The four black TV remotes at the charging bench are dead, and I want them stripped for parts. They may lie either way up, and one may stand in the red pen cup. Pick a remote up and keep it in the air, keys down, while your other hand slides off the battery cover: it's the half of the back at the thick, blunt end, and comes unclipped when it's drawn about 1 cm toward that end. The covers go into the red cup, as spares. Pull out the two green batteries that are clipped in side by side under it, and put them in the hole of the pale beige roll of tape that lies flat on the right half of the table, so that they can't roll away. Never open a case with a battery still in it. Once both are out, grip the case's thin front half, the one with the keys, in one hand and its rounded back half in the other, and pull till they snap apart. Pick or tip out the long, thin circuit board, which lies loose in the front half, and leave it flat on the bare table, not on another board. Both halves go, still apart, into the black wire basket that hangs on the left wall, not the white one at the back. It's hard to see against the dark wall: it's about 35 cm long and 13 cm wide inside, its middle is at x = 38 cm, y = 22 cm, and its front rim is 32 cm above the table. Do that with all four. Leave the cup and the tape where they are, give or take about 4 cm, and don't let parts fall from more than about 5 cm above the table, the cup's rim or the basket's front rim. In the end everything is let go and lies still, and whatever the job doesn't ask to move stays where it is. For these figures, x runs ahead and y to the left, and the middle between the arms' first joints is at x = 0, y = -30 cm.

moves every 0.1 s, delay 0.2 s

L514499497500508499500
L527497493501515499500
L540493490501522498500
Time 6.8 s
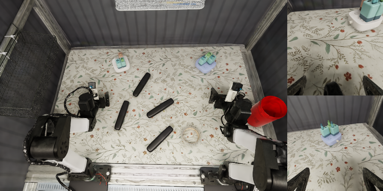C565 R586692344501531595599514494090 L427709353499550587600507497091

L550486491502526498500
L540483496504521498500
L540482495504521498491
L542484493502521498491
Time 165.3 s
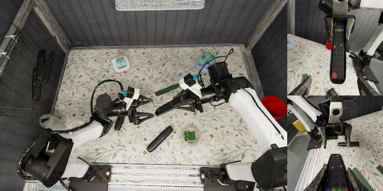C565 R523657312407535491503531595035 L502664311600499502502472404073

L518505497498504500500
L517506500
L515504503
L516505504
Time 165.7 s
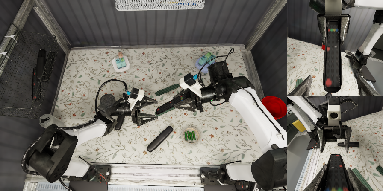C565 R523656312407535492503530595035 L506664309600498497496473404073

L513506504
L513506504
L513506504
L513505504
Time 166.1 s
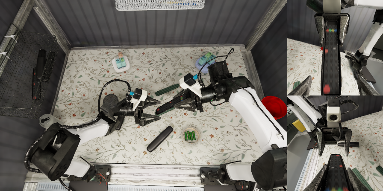C565 R523657312407535491503530595035 L509664309600498496495473404073

L512505505
L512506505
L511506504
L509506504
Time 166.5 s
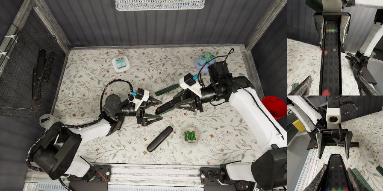C565 R523657312407535491503530595035 L511664309600498496495473404073

L507505504
L506505504
L506505504
L506505503
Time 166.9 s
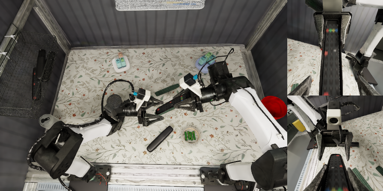C565 R523657312407535491503530595035 L512665309600498496496473404073

L505504503
L503503501
L501502501
L501502500
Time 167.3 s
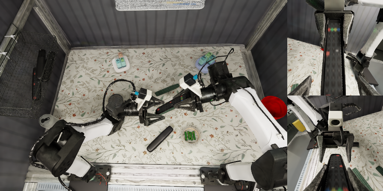C565 R523657312407535491503530595035 L513665309600498496496472404073

hold
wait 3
L500501500499500500460
L500501500500500500460
L500501500500500500460
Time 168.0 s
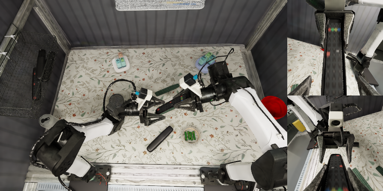C565 R522656312407535491503530595035 L513666309600498496496472404056

L499500500500500500465
L499500500500500500466
L500500500500500500466
L500500500500500500466
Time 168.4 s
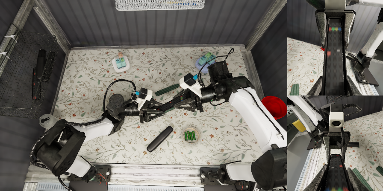C565 R522656312407535491502530595035 L513666309600498497496472404035

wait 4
R500500500500500500521
R500500500500500500521
R500500500500500500519
hold
hold
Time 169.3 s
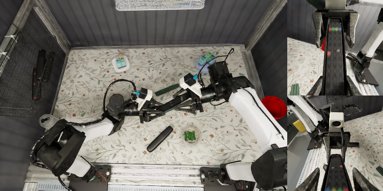C565 R522656312406534491502530595055 L513666309600498497496471404035

hold
R507502500
R513503499
R522505499
R529507497
R523506495497503498500 L491498500499497502490
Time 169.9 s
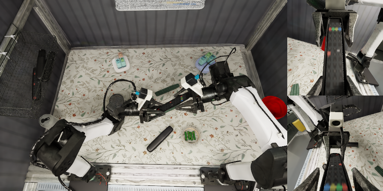C565 R524656312406534492503529596055 L513666309600498497496471404035

R515505492496505497500 L482497501498493504490
R508503491495509495500 L468492502498489507490
R508505492494513492500 L457488502498485509490
R509506496494514491500 L457490503498485510490
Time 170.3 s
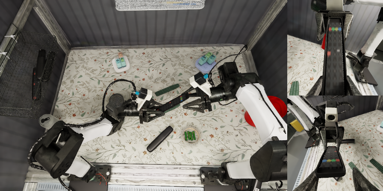C565 R531658313406535496507530595055 L512666309600501499499469405035

R510509501493516489500 L458497502495485512490
R512513504492517488500 L458504502492486513490
R513515505491518488500 L457506502491486513490
R514514505492519488500 L456501502493486513490
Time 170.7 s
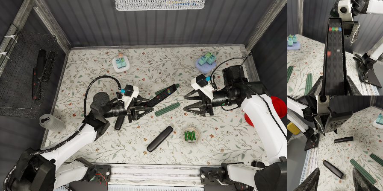C565 R532656311408539504518534592055 L499657311599507514516471405035

R514514506493519488500 L457494501494486512490
R514514506493519488500 L457490501495486512490
R515514507493519488500 L457489500494487512490
R515515507493519489500 L456490499494487512490
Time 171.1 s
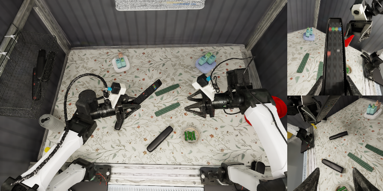C565 R535658311413548514535538586055 L486655314594519529534469411035

R515515507494519489500 L456491498493487512490
R512514506496515491500 L469497495494492509490
R513512506496515491500 L470496494495493508490
R513512506496516490500 L467494494495492508490
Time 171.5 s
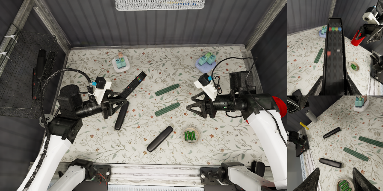C565 R538659312420555523550541577055 L472649317586529543550471419035

R514513506496517489500 L460487496496489509490
R512511505497514491500 L472488495498493507490
R513512506497515491500 L473491494496493508490
R514512507497516490500 L469493494494492508490
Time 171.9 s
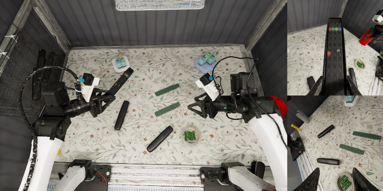C565 R541661312427562529561541568055 L461645318578537551562473426035

R515512507497517489500 L460488497495489509490
R513510506498514491500 L471491496497493507490
R514510507498515491500 L473494494496494507490
R515510507498516490500 L470494494494492507490
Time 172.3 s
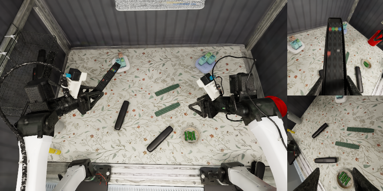C565 R543662313435568533571540559055 L451639320568544559571476434035

R517509507497518489500 L461488497495489509490
R515507506499515491500 L472491495496492507490
R516506506499516491500 L473493494496493507490
R517505507499516491500 L470494494494492507490
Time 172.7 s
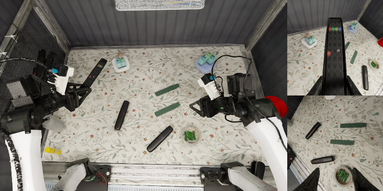C565 R545665314443574536579537548055 L440635321558550564580481443035

R518506507498518490500 L461489496495489508490
R516503507499515491500 L473492495496492506490
R516503507499516491500 L474494493495492506490
R517502509499517490500 L471494494495491507490
